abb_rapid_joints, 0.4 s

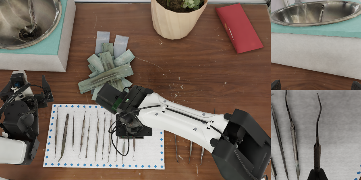R joints 56 111 81 -58 -1 57, 197 -9 51, -2 -1 -100, 0 -100 1, 6. L joints -5 92 10 70 -18 2, 354 327 96, 95 22 -21, 20 -97 -10, 92. Camera -2 -1 850, 40 -1 -92, -1 -100 1
T_ROB_R: MoveAbsJ [56.0,111.0,81.2,-58.0,-1.2,56.6], vmax, fine, tool0;
T_ROB_R: g_MoveTo 5.7;
T_ROB_L: MoveAbsJ [-5.4,92.1,9.7,70.4,-17.7,1.7], vmax, fine, tool0;
T_ROB_L: g_MoveTo 92.4;

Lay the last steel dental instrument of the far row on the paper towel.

T_ROB_R: MoveAbsJ [56.8,113.2,81.2,-55.2,-1.0,58.8], vmax, fine, tool0;
T_ROB_R: g_MoveTo 0.0;
